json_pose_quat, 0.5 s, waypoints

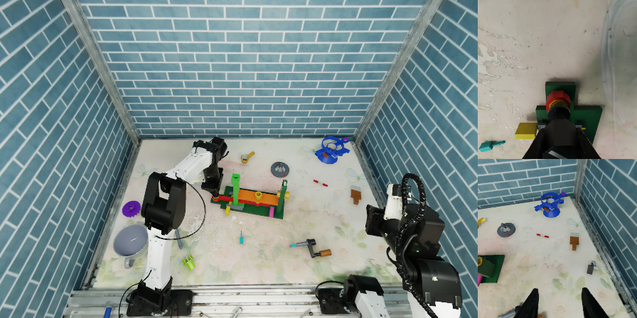R 188 -342 292, 84 -17 -52, -20 -98 1, 42. L 390 149 81, 0 -4 -100, 98 -18 1, 31. Camera -126 62 903, 64 -1 -77, -1 -100 1
{"right": {"position": [0.188, -0.342, 0.292], "rotation": [0.052, 0.868, -0.086, 0.487], "gripper": 0.042}, "left": {"position": [0.390, 0.149, 0.081], "rotation": [0.016, 0.766, 0.642, -0.011], "gripper": 0.031}}

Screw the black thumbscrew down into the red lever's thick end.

{"right": {"position": [0.188, -0.343, 0.291], "rotation": [0.049, 0.870, -0.088, 0.483]}, "left": {"position": [0.390, 0.149, 0.078], "rotation": [0.013, 0.843, 0.538, -0.008], "gripper": 0.025}}
